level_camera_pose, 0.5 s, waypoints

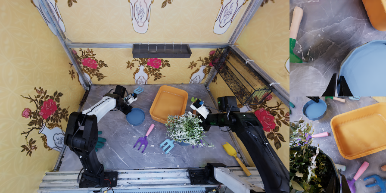R 268 566 309, -54 74 40, 64 5 77, 8. L -107 701 455, 33 91 27, 72 -6 -69, 4. Camera 796, 0 77 64, 100 0 0
R567641327446574540564505577008 L473675364533591527572494431004

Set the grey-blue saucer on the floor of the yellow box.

R567641327446574540564505577000 L473673362533591525572492431000
